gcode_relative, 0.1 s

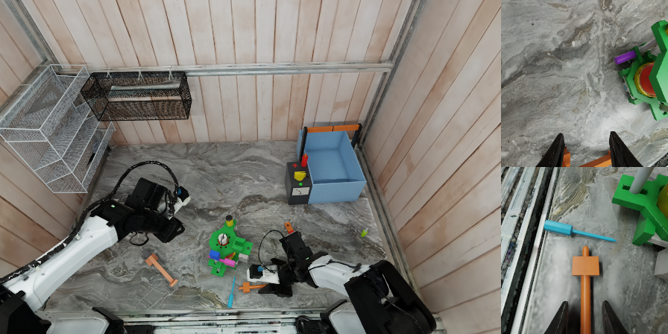R 133 -110 19, -6 71 -70, 100 6 -3, 34. L 276 144 152, 34 -28 -90, -64 -77 1, 43. Camera -115 -96 903, 63 1 -78, -2 -100 -3

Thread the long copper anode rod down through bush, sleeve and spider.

T1 G91 G1 X0.0 Y0.0 Z0.0 A0.2 B-0.1 C0.1 S34.0
T2 G91 G1 X0.0 Y0.0 Z0.0 A0.0 B0.0 C0.0 S43.6
